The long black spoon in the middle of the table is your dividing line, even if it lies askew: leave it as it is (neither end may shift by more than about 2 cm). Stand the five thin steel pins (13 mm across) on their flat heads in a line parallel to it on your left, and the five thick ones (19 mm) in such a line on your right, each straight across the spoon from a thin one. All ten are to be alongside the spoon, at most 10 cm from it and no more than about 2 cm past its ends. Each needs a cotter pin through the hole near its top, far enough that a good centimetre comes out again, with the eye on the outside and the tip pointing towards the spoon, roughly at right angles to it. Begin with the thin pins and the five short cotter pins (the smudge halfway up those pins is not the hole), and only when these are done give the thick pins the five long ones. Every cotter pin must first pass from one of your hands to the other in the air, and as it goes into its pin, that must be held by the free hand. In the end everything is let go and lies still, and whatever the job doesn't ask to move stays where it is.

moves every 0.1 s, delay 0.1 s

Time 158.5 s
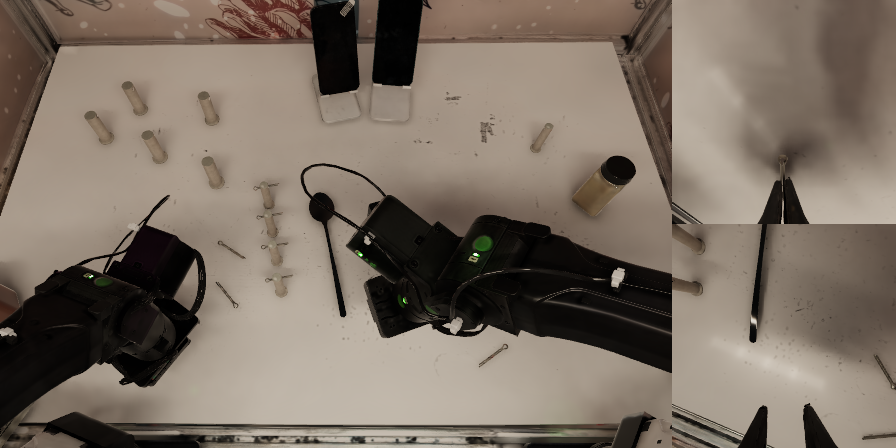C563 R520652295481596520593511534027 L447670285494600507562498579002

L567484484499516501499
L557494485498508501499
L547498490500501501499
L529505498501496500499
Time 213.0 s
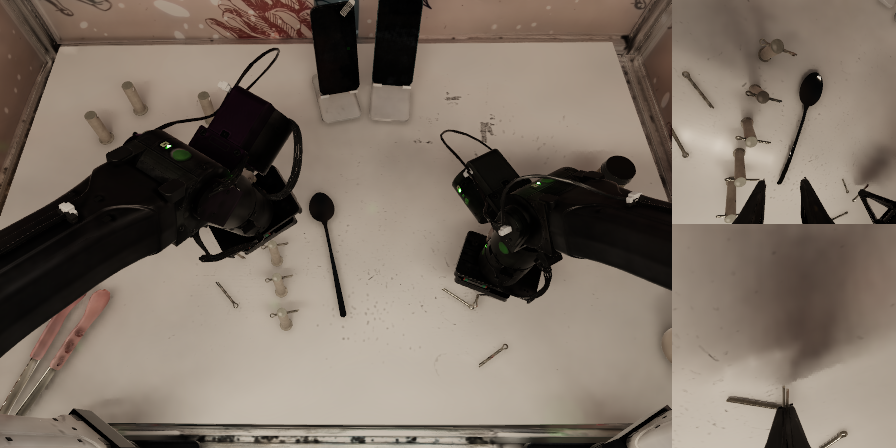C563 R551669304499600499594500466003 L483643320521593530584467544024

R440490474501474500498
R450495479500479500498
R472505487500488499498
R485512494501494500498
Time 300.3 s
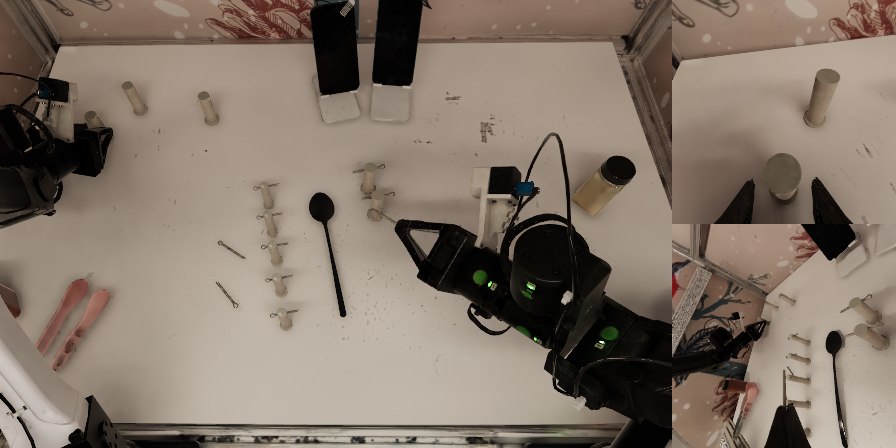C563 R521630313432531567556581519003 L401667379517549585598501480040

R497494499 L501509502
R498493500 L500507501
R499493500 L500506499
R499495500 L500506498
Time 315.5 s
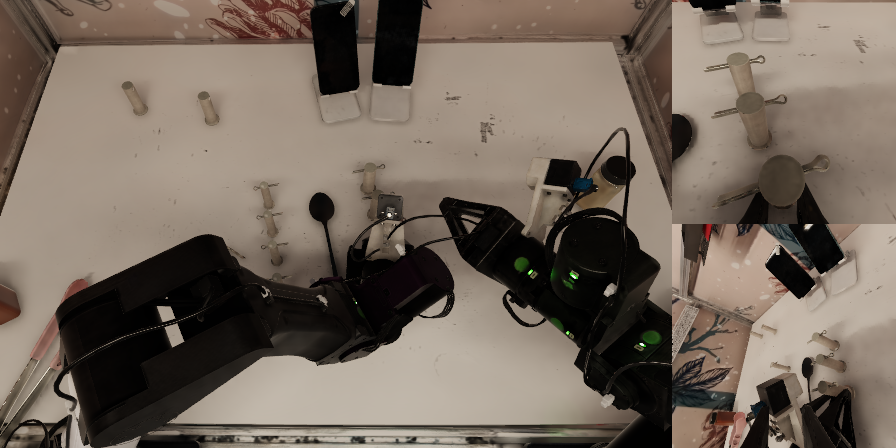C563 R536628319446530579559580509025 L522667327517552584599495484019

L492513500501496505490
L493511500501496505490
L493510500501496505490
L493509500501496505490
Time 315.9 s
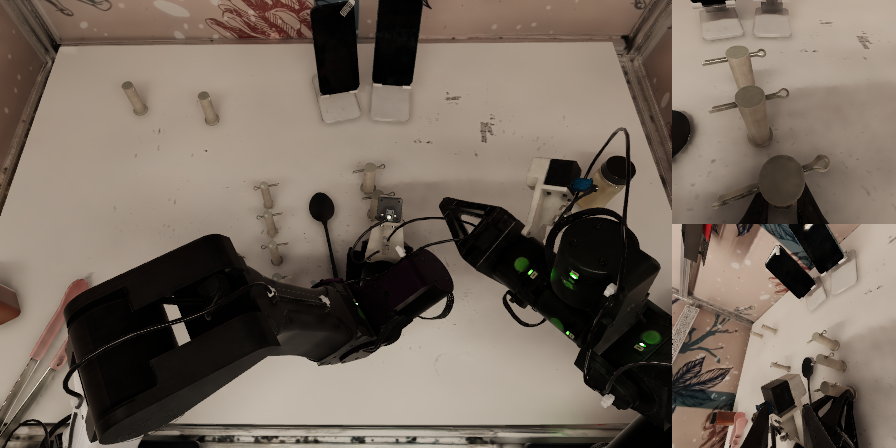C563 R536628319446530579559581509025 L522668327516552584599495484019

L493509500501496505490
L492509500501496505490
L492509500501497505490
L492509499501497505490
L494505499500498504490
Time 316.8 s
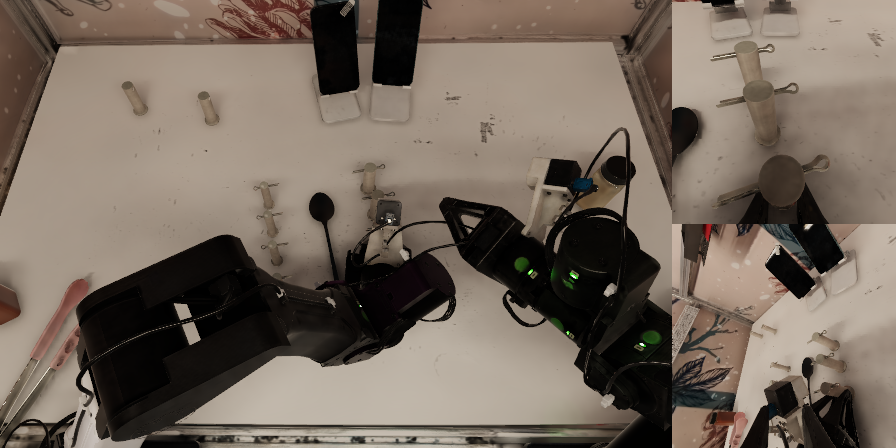C563 R536628319446530579559581509025 L521669327511551585599499487019

L499503499
L499503499
L499503499
L499503499
L499503499
L499503499
L499503499
L499503499
L499503499
L499502499500500500515
L499502499500500500515
L499502499500500500513
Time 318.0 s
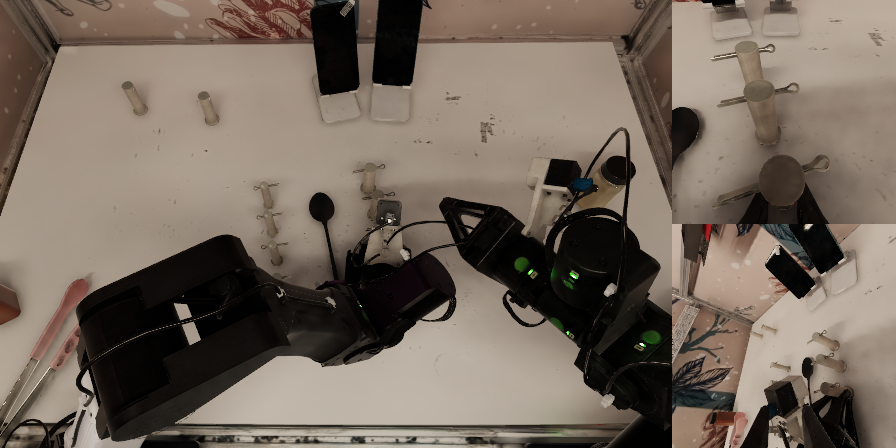C563 R536628319446530579559581509025 L521670327511552585599499488026

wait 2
L501498500
L500498500
L501498500
L497496496500499500500
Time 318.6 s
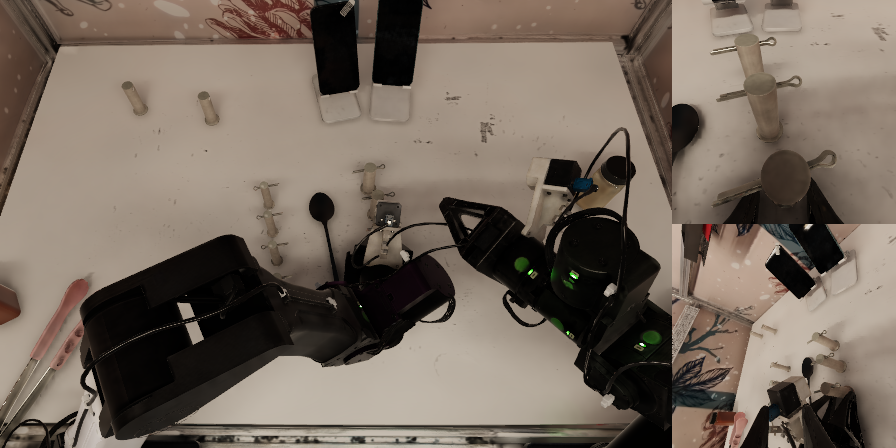C563 R536628319446530579559581509025 L520671327510552585599500488032

L495494492500498501500
L492491486
L490486483499497502500
L494479476497499498500
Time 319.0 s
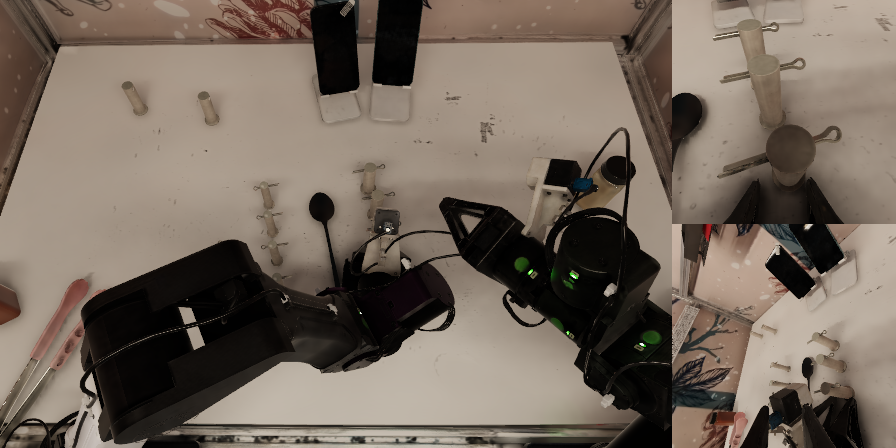C563 R536628319446530579559581509025 L519672324509554584599502488032

L500474472495501495500
L482463476490499495500
L464456483485496496500
L445456489477492496500
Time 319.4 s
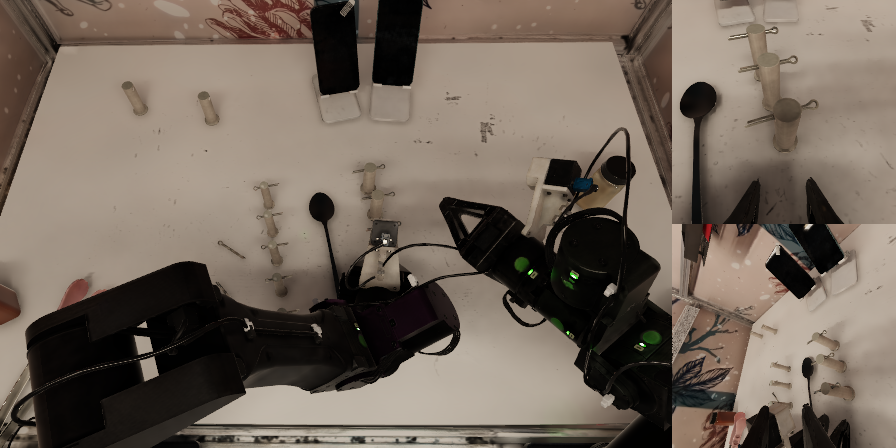C563 R536628319446530579559581509025 L518664316512557581599497487032

L433462491471488496500
L425481486463485498500
L424494479458483498500
L427506474456479496500
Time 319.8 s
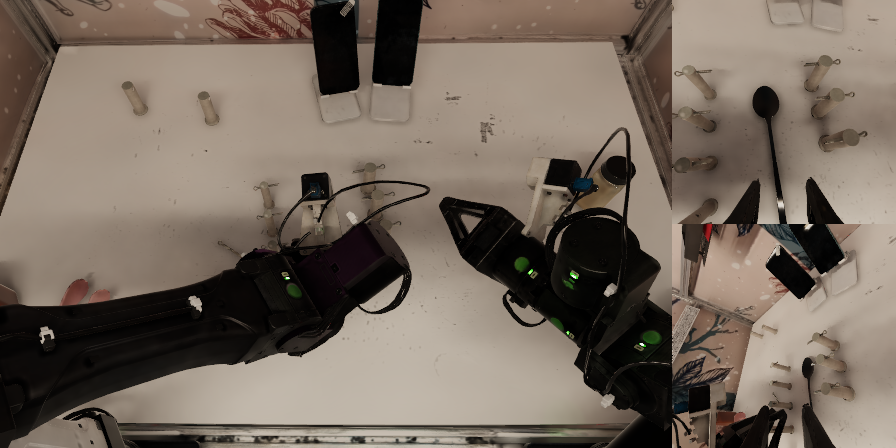C563 R536628319446530579559581509025 L498650317507574567599488503032

L428513471455475494500
L431522469456471492500
L436525469457468490500
L449527471463469489500
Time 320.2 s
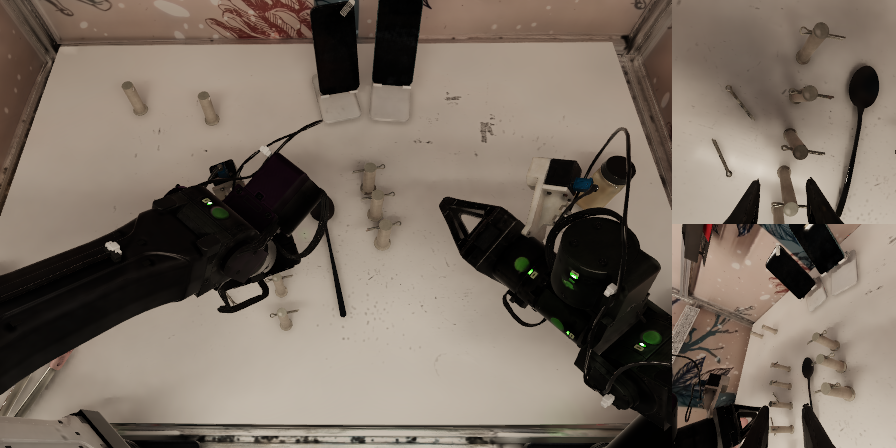C563 R536628319446530579559581509025 L474655314496594533592491537032

L460530473468472490500
L480528477478483493500
L492526481485491495500
L500515486492497496500
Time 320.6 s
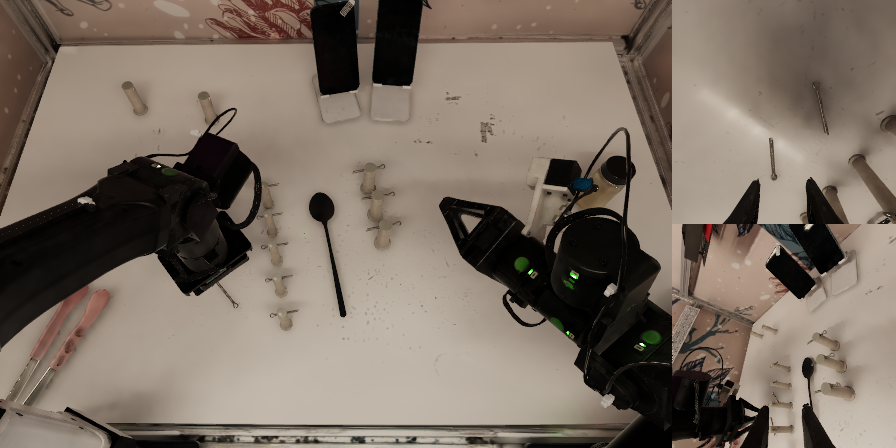C563 R536628319446530579559581509025 L460664310498600506578498563032

L502506492496499497500
L502500495497499497500
L501499495497499498500
L500499494497499499500
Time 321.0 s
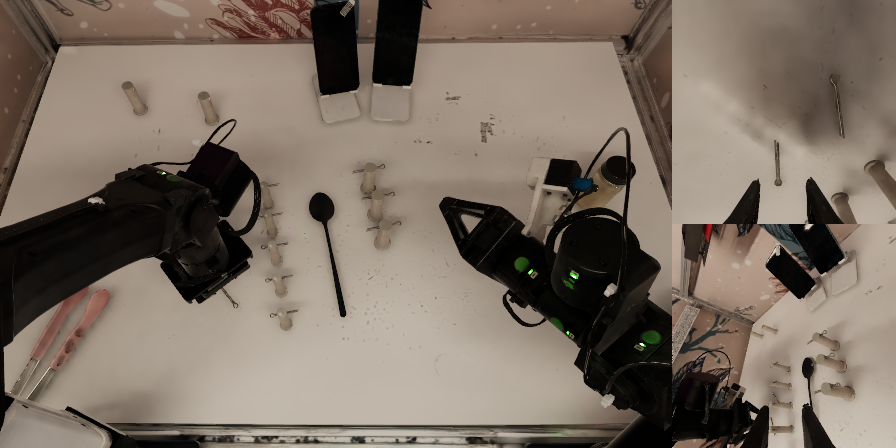C563 R536628319446530579559581509025 L461667309500600503577498564032

L500499494497499499500
L499499494497499499500
L499499495
L498499496
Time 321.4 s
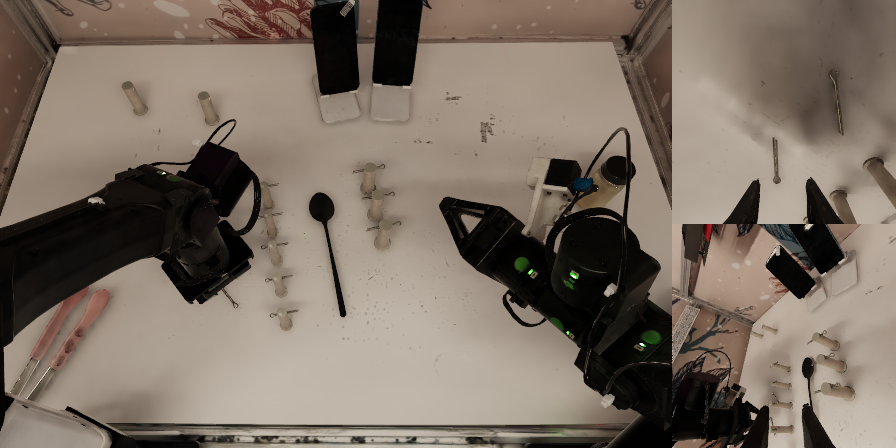C563 R536628319446530579559581509025 L461667308501600502577498564032

L498499498
hold
hold
hold
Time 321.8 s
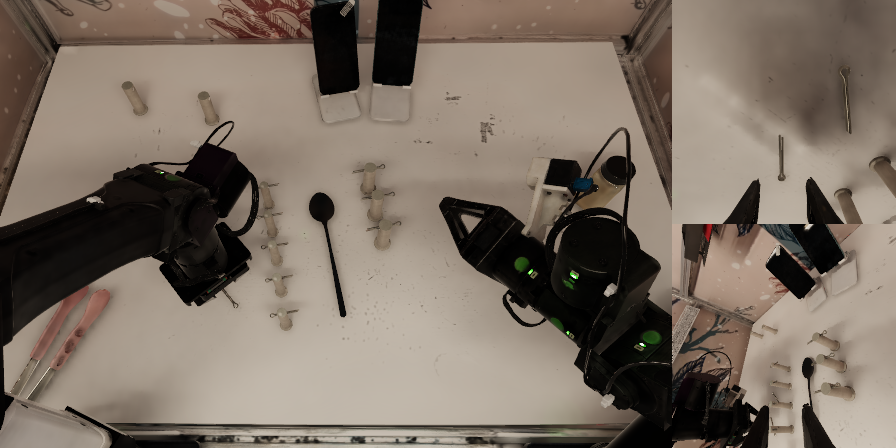C563 R536628319446530579559581509025 L461667307501600500576499565032

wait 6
L500507501501500500491
L500515501501500500491
L500519500500500500495
L500521500
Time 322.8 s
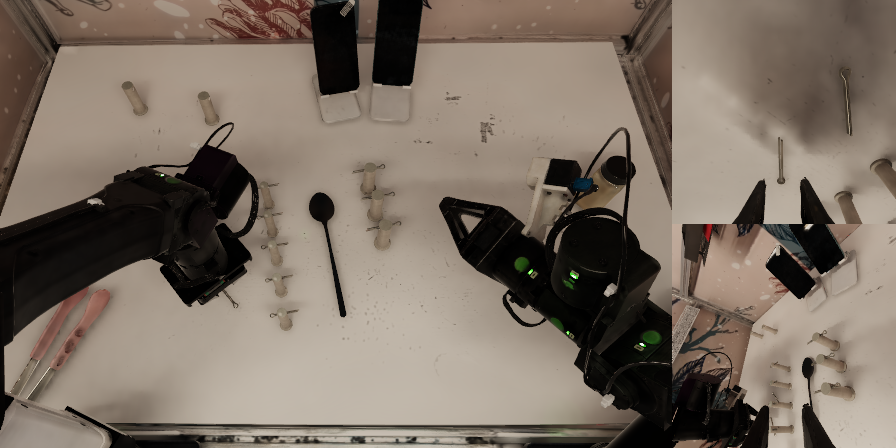C563 R536628319446530579559581509025 L461668307501600501576499565024

L501519502
L501517502
L500513501
L500510500
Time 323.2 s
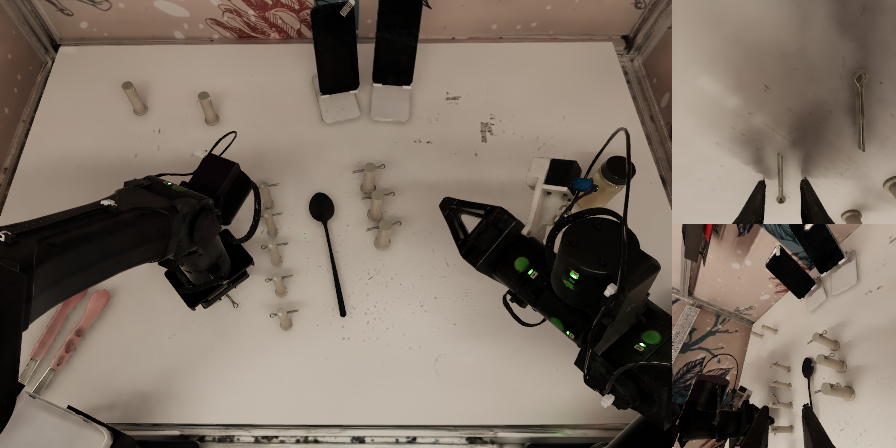C563 R536628319446530579559581509025 L461672307501600501576499565024

L500508499
L500507499
L499507498
L499507498
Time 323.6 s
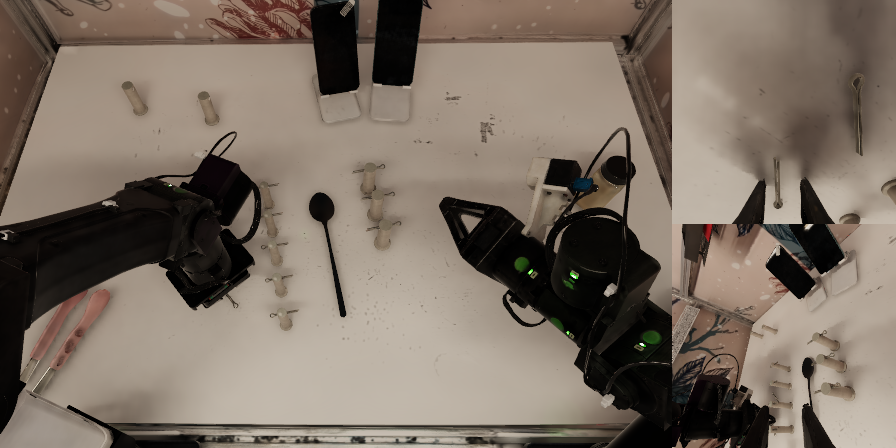C563 R536628319446530579559581509025 L461673308502600502576498565024

L499506498
L500503499
L499503498
L499503498
L499503498
L499503498
L499503498
L499503498
L499503498
L499503498
L499503498
L499503498499500501476
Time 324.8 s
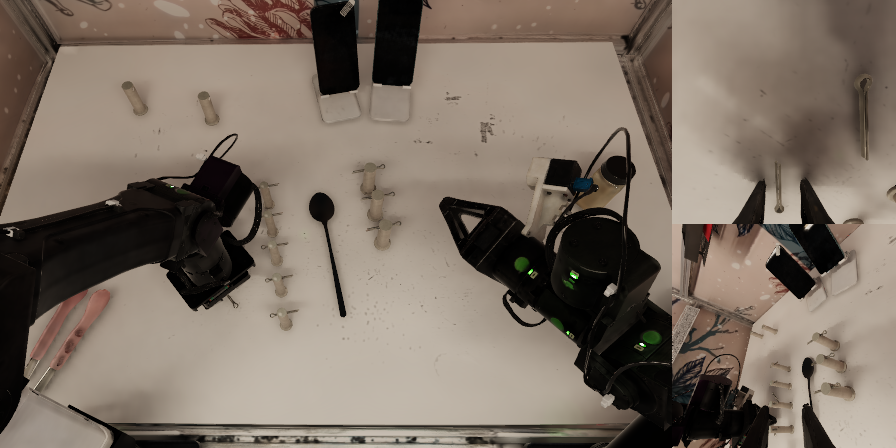C563 R536628319446530579559581509025 L461674308501600501576498565024

L499503498499500501476
L500503499500500500491
L500503499
L500503499
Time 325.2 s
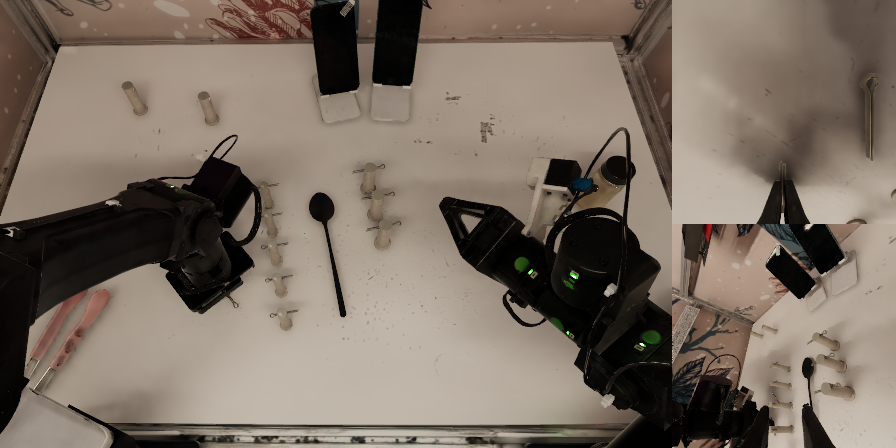C563 R536628319446530579559581509025 L461674307501600500576499565003

L500503499
L500503499
L500503499
L501490500
L501478501
L516459507503499495498
L533441515508499490498
L554436523512498482498
L568440523512498477498
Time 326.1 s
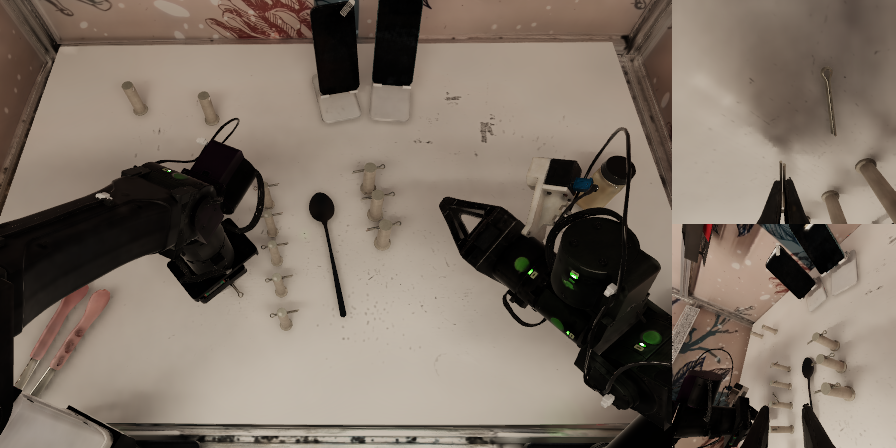C563 R536628319446530579559581509025 L466665310505600504575493565003

L574450522508496474498
L577454523506495472498
R492503495500497500500 L581455527504494470498
R484507491500494500500 L583455529503494469498
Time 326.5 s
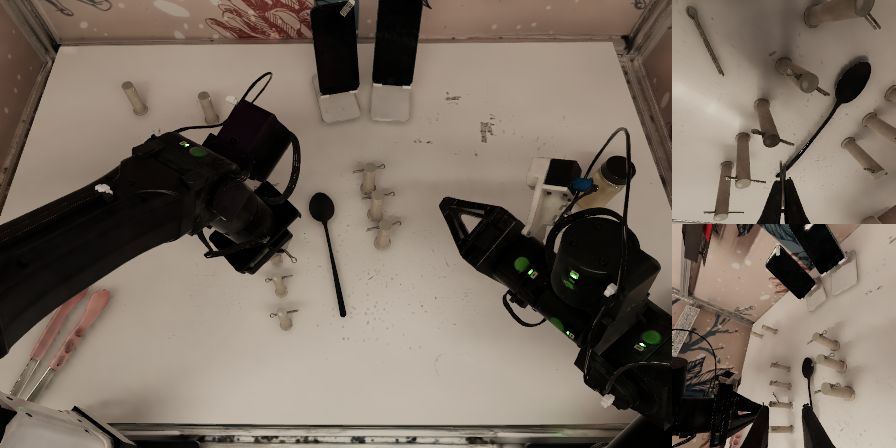C563 R536628319446530579559581509025 L486652317528595513570471565003

R473512486499490500500 L578457524501495470498
R465515483499488499500 L572457519501496472498
R468512489500490500500 L556463507501497479498
R475507497501493501500 L543468498501499486498
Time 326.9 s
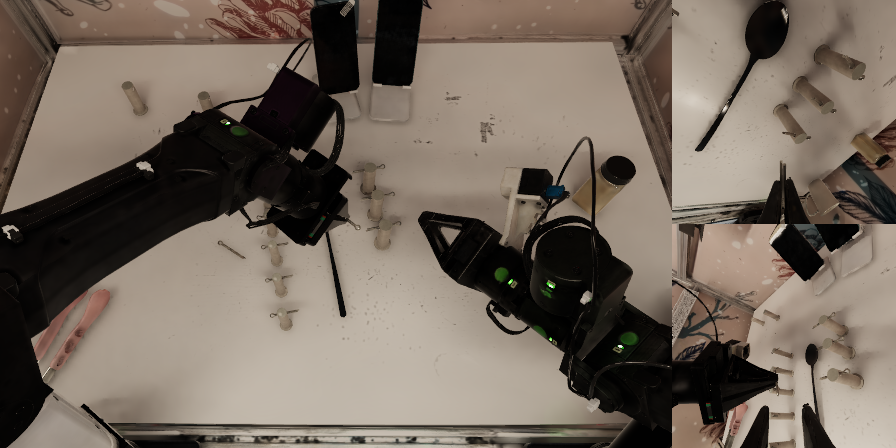C563 R529632315440533573559580513025 L507644323549586515557455569003

R482503505502497502500 L527475497502499491498
R483500509503498502500 L518479500502500493498
R483496510503498503500 L511482504503500494498
R483492512503498503500 L510482504503500495498
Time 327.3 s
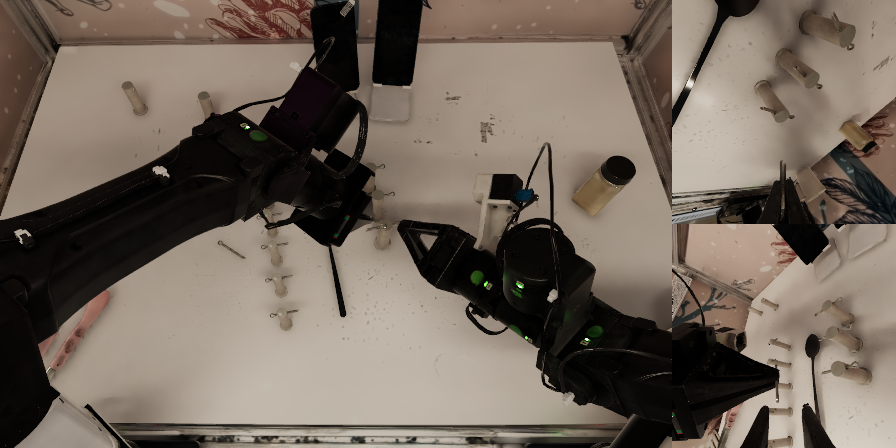C563 R524638316438535570560579513025 L514641321553583514553454571003

R486486509504498504500 L509482505504501495498
R489485506504499504500 L509482505504501495498
R492487503503499503500 L508484504504501496498
R493490502503499502500 L506487502503501497498
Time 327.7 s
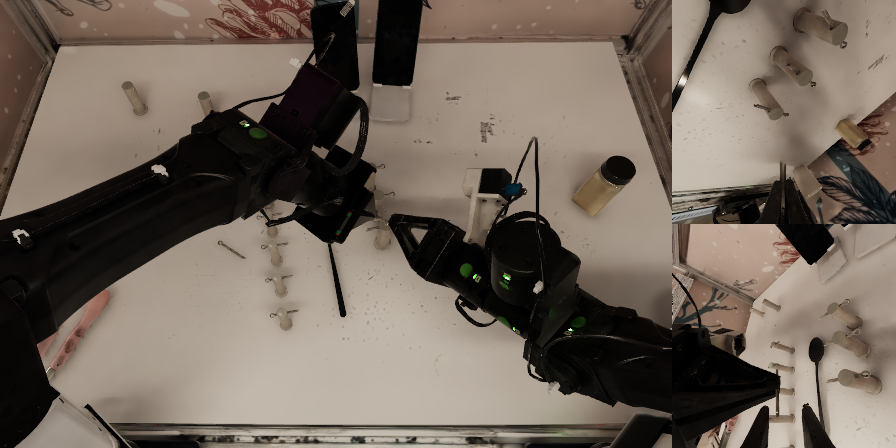C563 R522637318437533571559580514025 L515639322555582515552452570003

R493491501 L504492500
R494492501 L502494499
R495493501 L501496499
R497495501 L500496500
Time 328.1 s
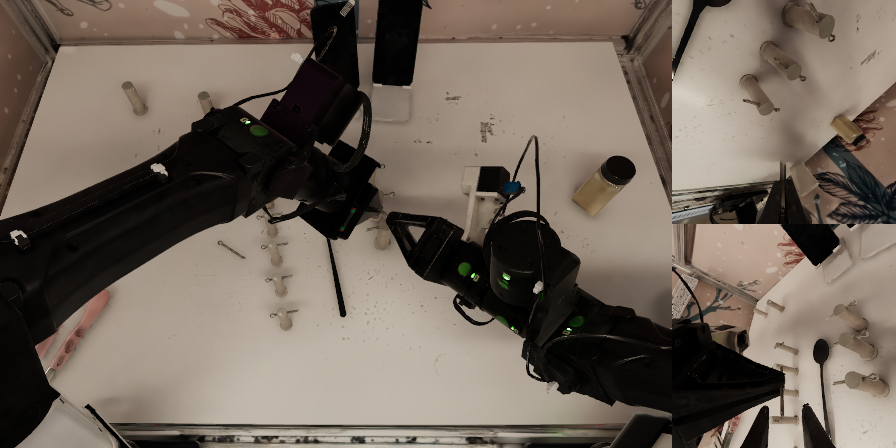C563 R521636319437531571557580516025 L516638323556581516552450569003

R498498500 L500496500
L500496500
L500497500
L499498500
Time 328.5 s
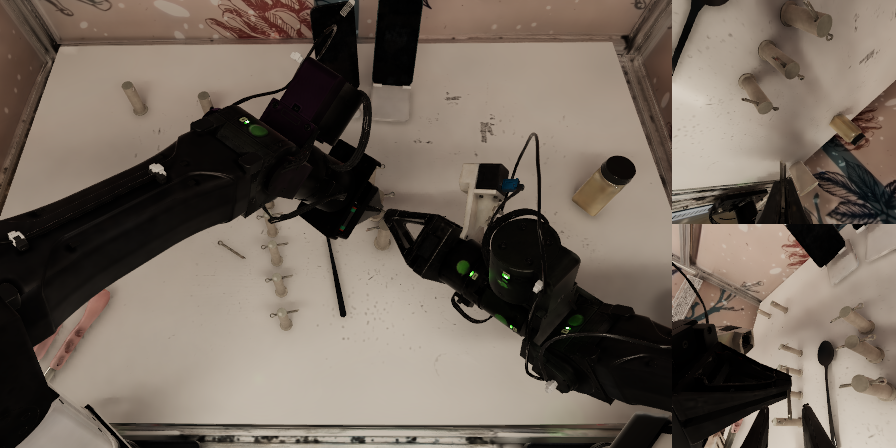C563 R520635319436530571557580517025 L516637323557581517552449569003

hold
hold
hold
R500501501499500500475
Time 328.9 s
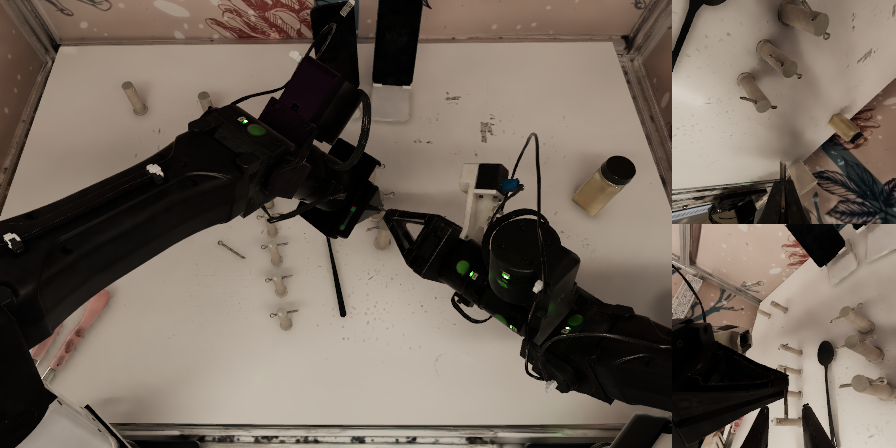C563 R520635319436530571557580517025 L516637323557580517551449569003

R499501502499500500475
R499501502499500500492
R499500502
hold
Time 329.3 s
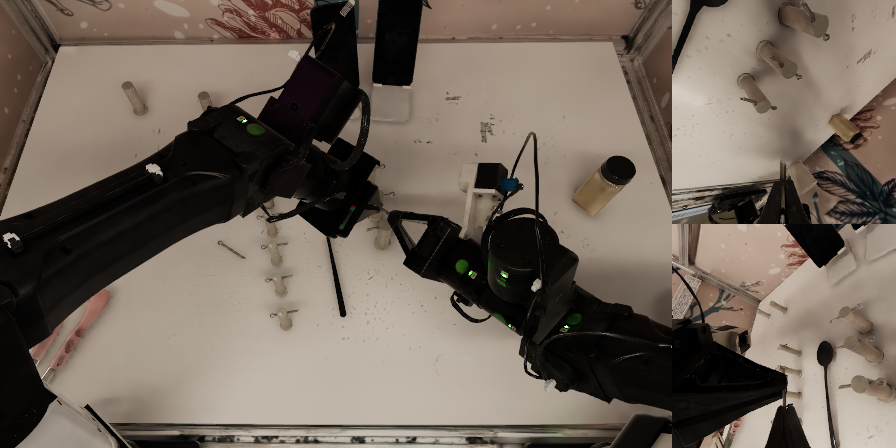C563 R520635319436531571557580517003 L516637323557580517551449569003

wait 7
L501501498
L501501498
hold
L501501498499501500539
L501501498500501500539
L500501499500500500526
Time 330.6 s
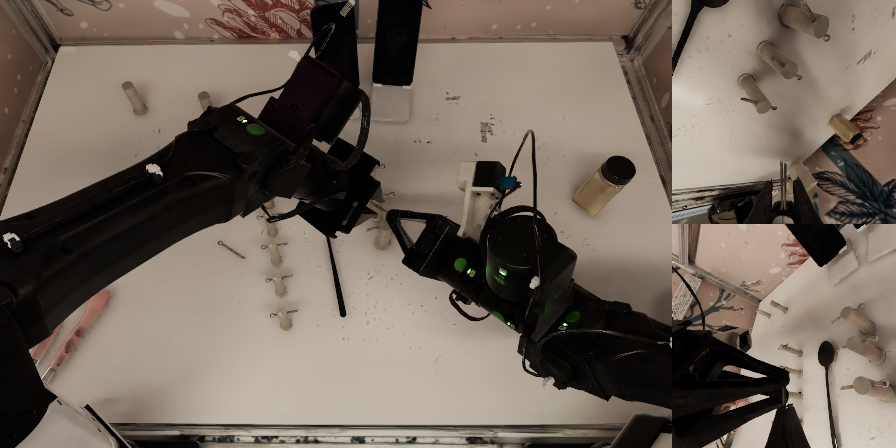C563 R519635319436531570557580517003 L516637323557580517552449569027

R503504499 L498501502
R503504499 L497501503
R502504499 L497501503
R502504498 L497501503
R502504499 L498501502
R503504499 L489500508
R502504499 L480498515
R502504498 L462501526505504500500
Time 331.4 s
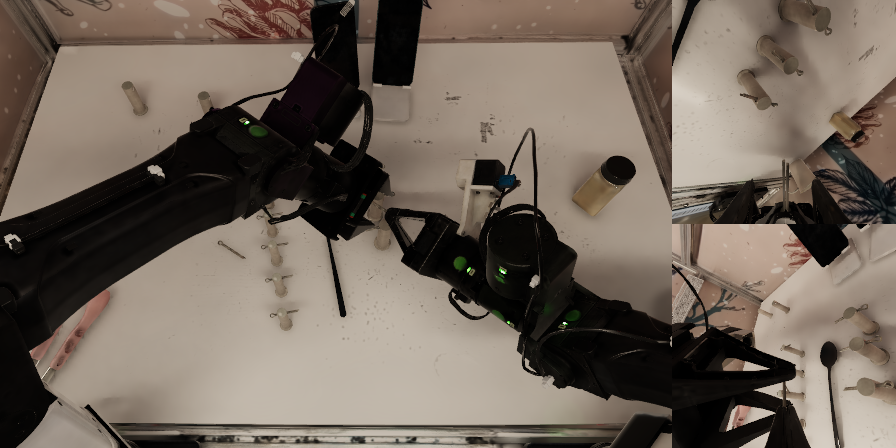C563 R519634319435530570557581517003 L516637323557580517551449569040

R501502499 L449503532510510500500
L444509532519518501500
L445515528525525502500
L451517526531530503500
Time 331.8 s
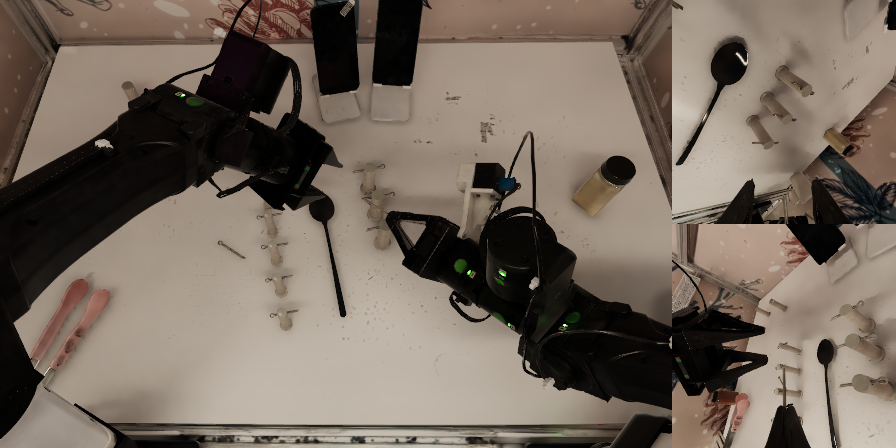C563 R519636319436531570557580516003 L498638335557579523554443562040

L454515529535532504500
L455513532539532505500
L455513534540532507500
L455516535541531509500
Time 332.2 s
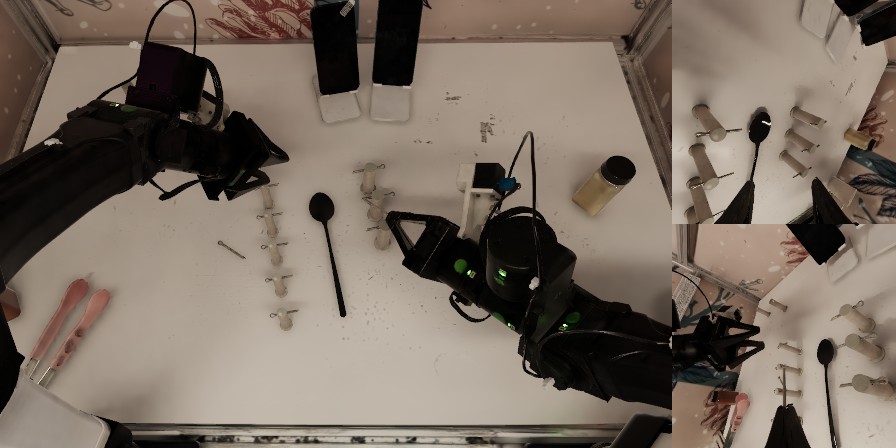C563 R519636319436531570557580516003 L477644345560573534569432525040

L454520536541531511500
L453524535540530513500
L453524534540529515500
L454522534541529517500
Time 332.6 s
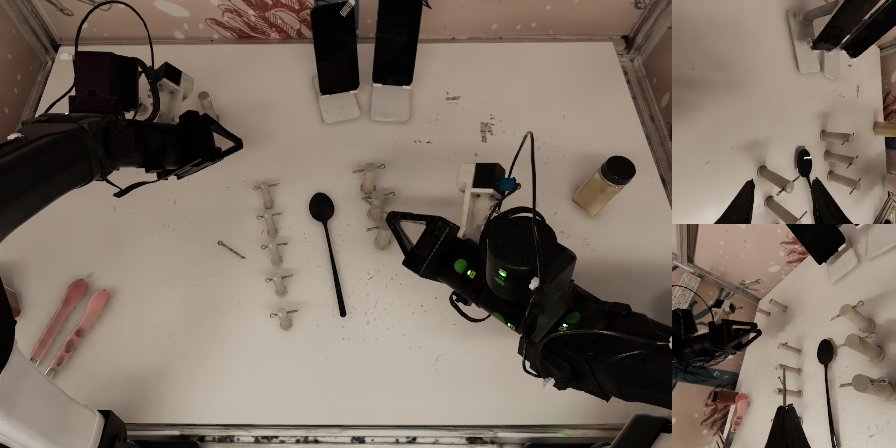C563 R519636319436531570557580516003 L462648355560567544577437489040

L454520535542529519500
L453519536543528521500
L452515540544528522500
L460515539542526522500
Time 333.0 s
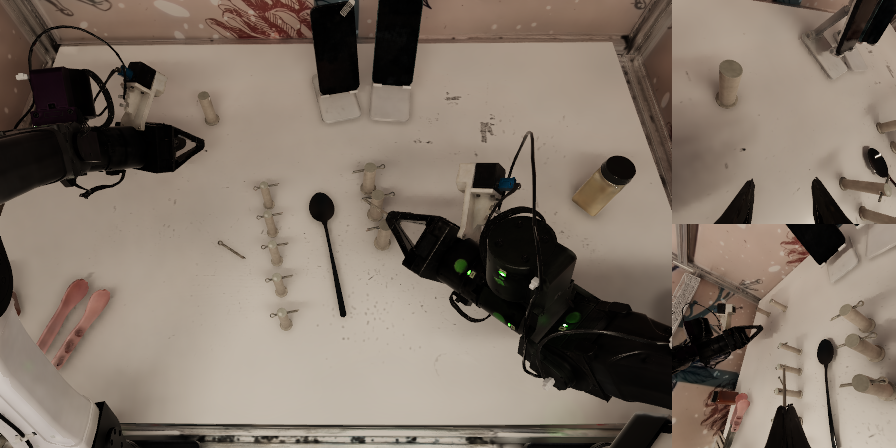C563 R519636319436531570557580516003 L445657364559561553580462454040

L468518538538524520500
L488520528527518514500
L502521521517513508500
L507513512510508504500
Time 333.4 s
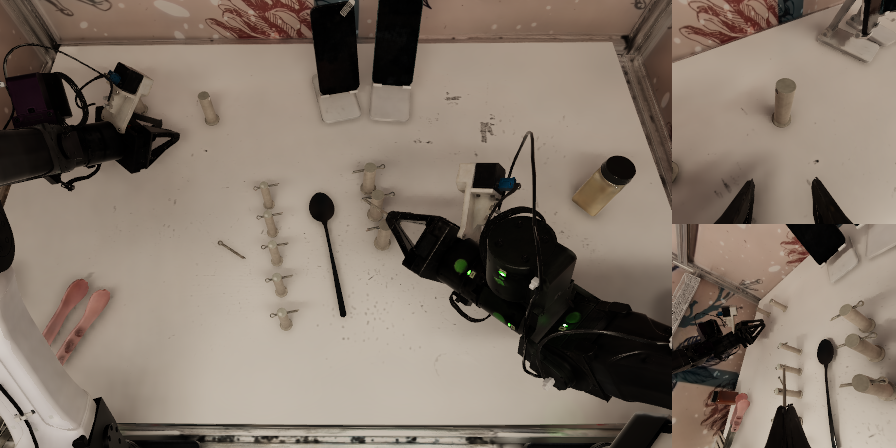C563 R519636319436531570557580516003 L434664375559554560574495433040

L506506509507506501500
L506503506505505500500
L506504505504504499500
L506505503503504499500
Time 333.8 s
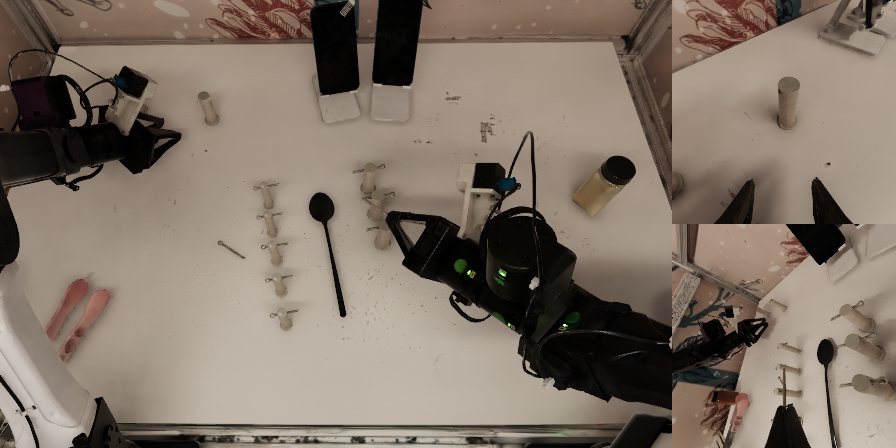C563 R519635319436531570557580516003 L434664376558553562573499431040

L506506502502504499500
L506506501501503499500
L504504501
L502501501
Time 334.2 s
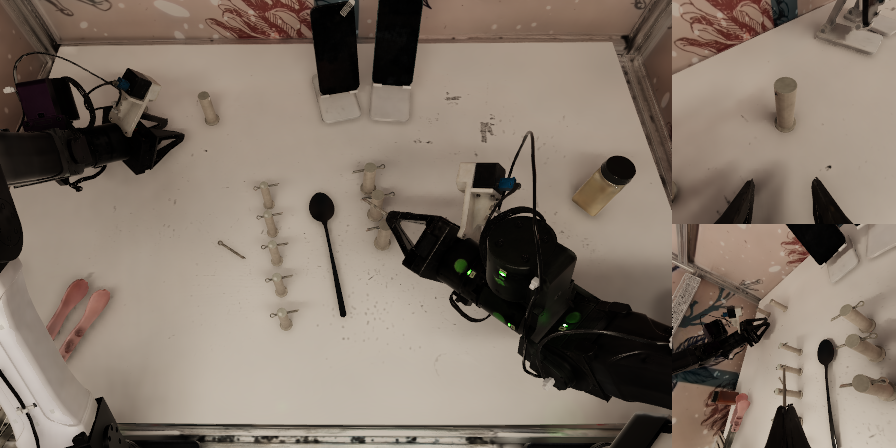C563 R519635319436531570557581517003 L435665377560552561571500430040

hold
hold
hold
hold
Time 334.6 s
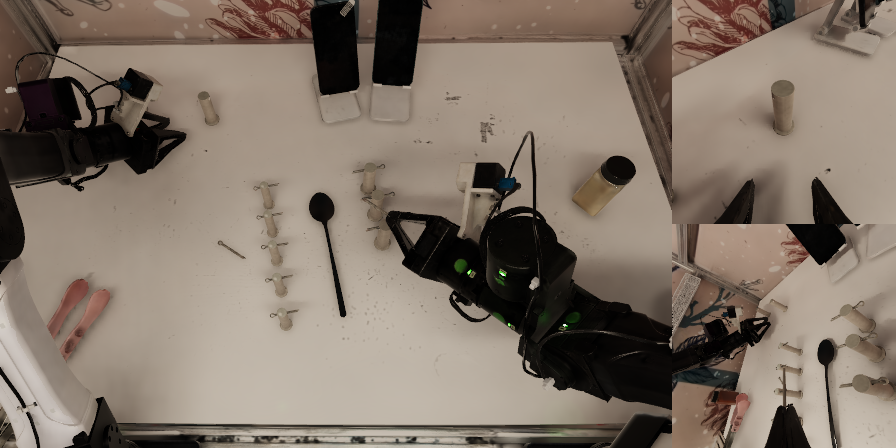C563 R519635319436531570557581517003 L435665377561551561570501429040

hold
R500492492500498500498 L504503509499498500500
R501483484501495500498 L510506519499496500500
R502481480500494499498 L518509524499496500500
R501486478498493497498 L523511524498497500500
R499502483496494495498 L520509521498498500500
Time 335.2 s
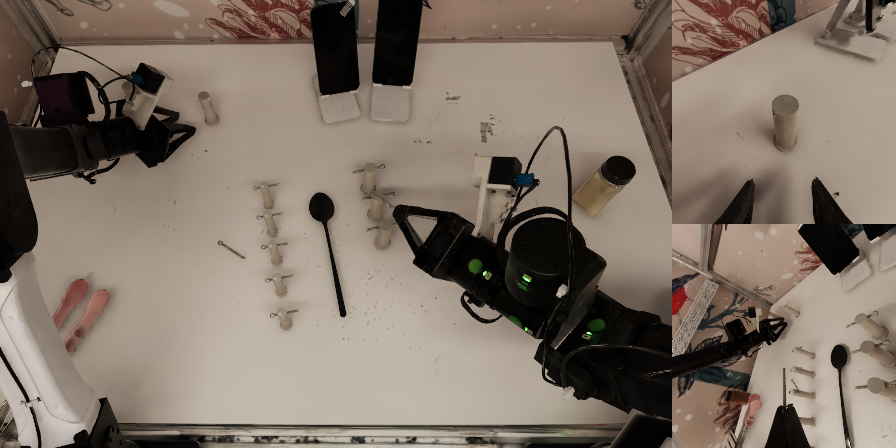C563 R521627316433525570553582521003 L440667382562550561570501428040

R497510490495496494498 L515506519
R496511495496497495498 L509504515499497501500
R496509496497497496498 L506503512499497501500
R496506497498497497498 L503503509499497501500
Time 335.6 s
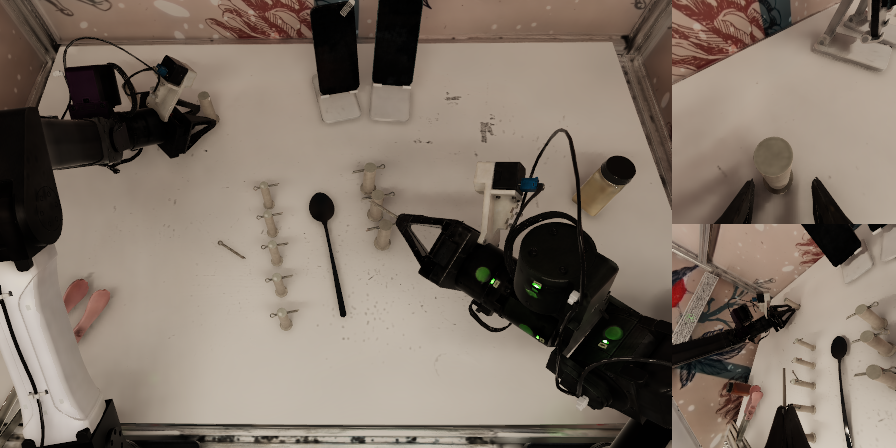C563 R521627313432528568554582521003 L447668387563550559569500427040

R496505498498498497498 L503503507
R497504498499498497498 L500503505
R497502499 L499503504
L497502503
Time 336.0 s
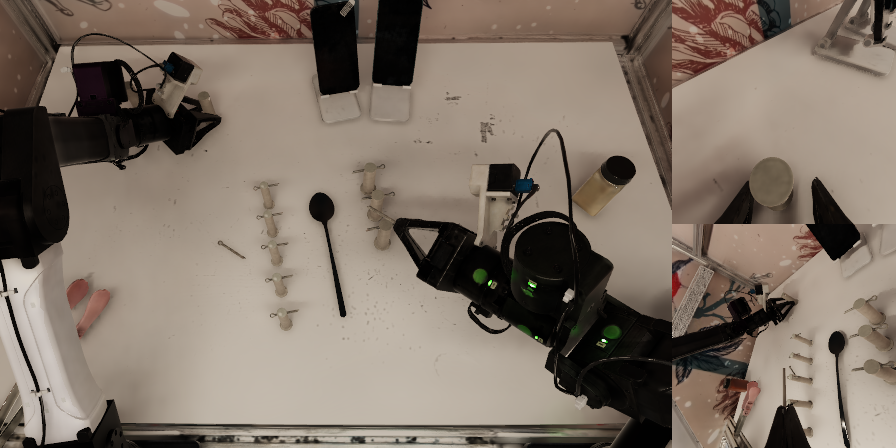C563 R521628313432530566556581520003 L448668389563550559568500427040

L497503503
L497502503
L497502503
L498502502
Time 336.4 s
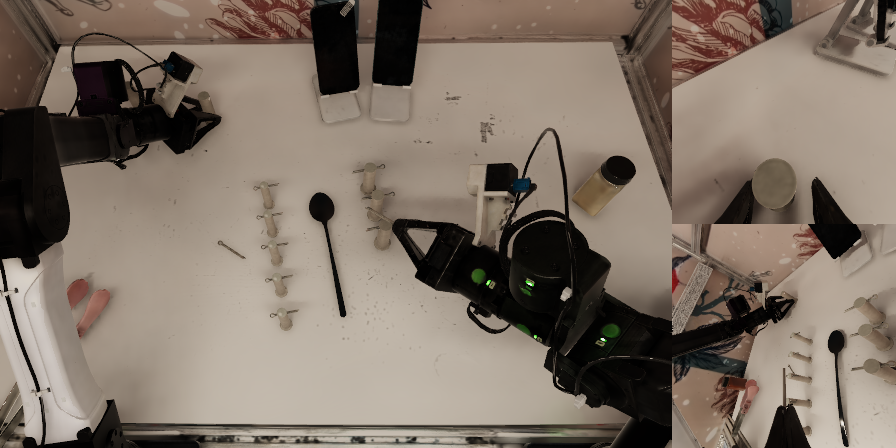C563 R520628313432531566556580521003 L448669389562550560569500428040

L498502501
hold
hold
hold
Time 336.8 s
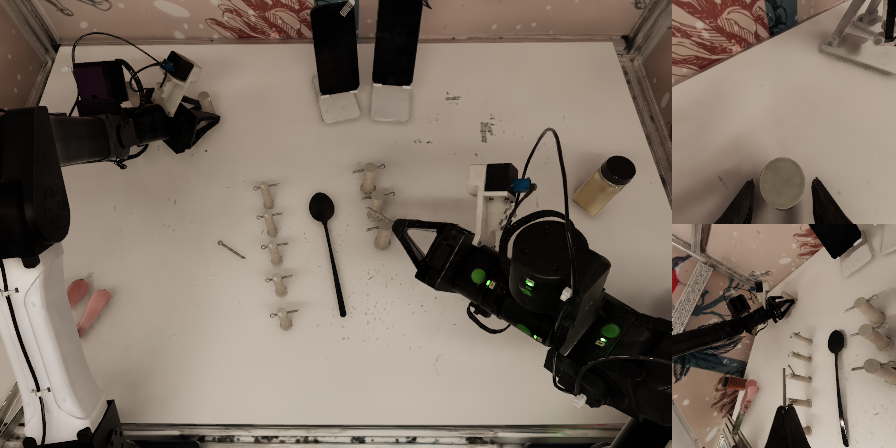C563 R520628313431531566556580521003 L447669389561551561571500429040

hold
hold
L501500499500501500460
L501500499500501500460
L501500499500501500481
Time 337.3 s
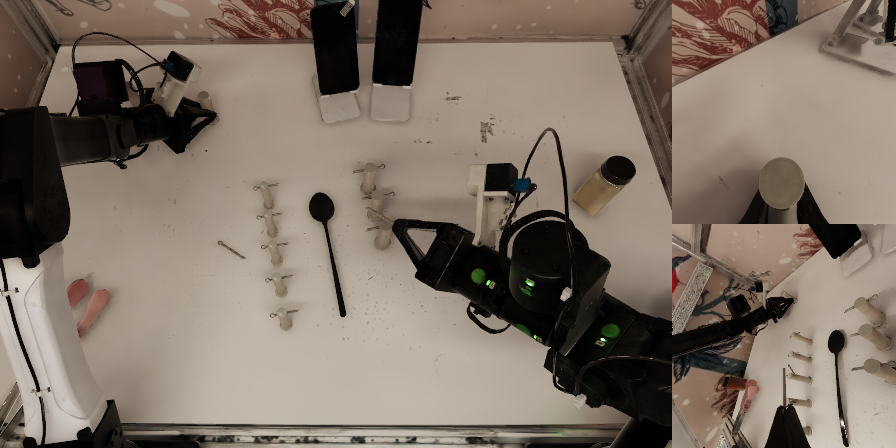C563 R520628313431531566556580521003 L447669389561551561571500429019

L501500499500501500482
L501500499500501500482
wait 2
L501489499
L501478499
L504454495
L508430490501502499490
L525421472503505500490
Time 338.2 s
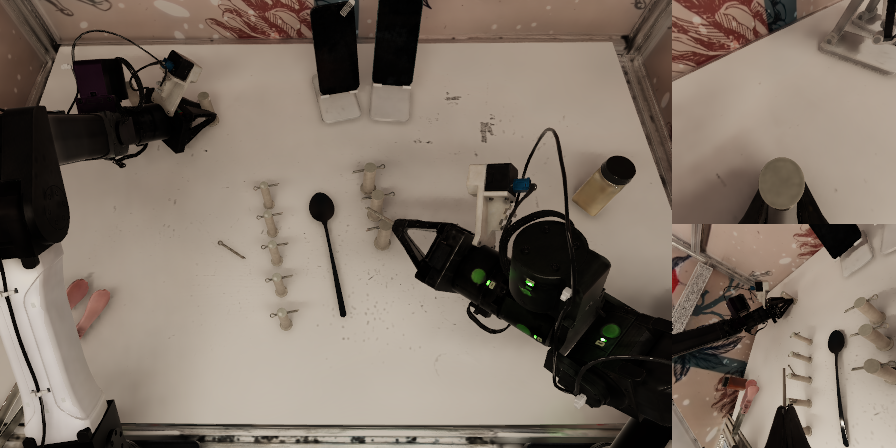C563 R520628313431531566556580521003 L448667387561554558570496429019

L540419458506508500490
L553434442505511500490
L558452435502513499490
L556467433501513499490
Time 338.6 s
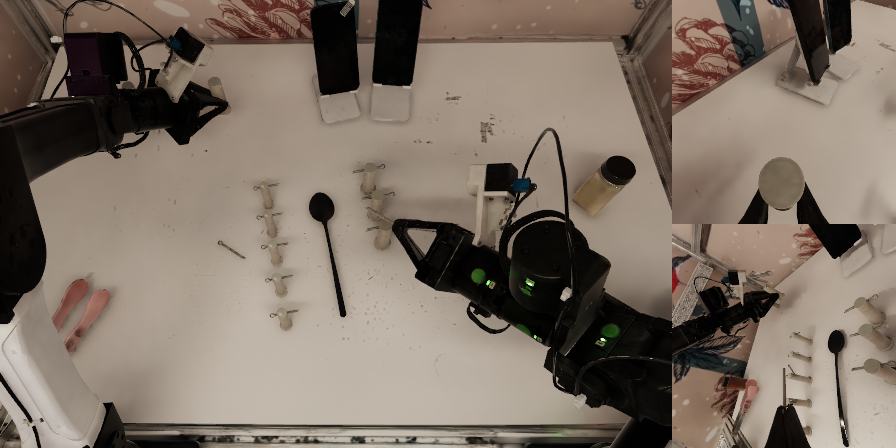C563 R520628313431531566556580521003 L461648375566552554564499423019

L554472433501514500490
L553477433503515499490
R499499499 L554480434504516499490
R498499499 L553487435504517499490
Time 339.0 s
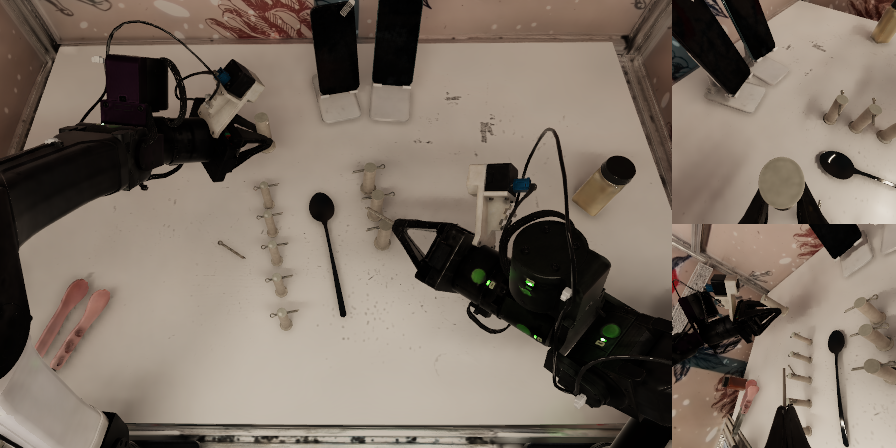C563 R520628313431531566556580521003 L480643353574554541550497413019

R498499498 L552490438505517499490
L544489449506514498490
R500500500 L537487458507511498490
L528485471507505497490
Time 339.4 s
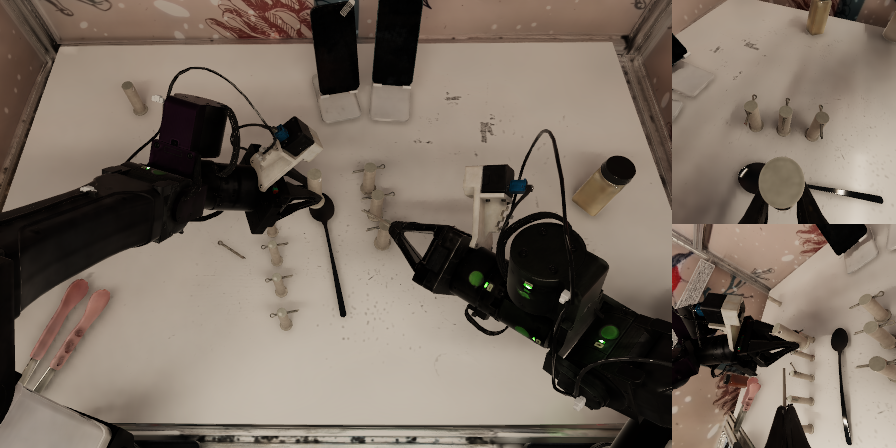C563 R519628312430531565556580522003 L498645331580555523531495405019

R501501500 L524484478507501497490
L520484484506498497490
R501501501 L517483488506497497490
R502501502 L509482496506496496490
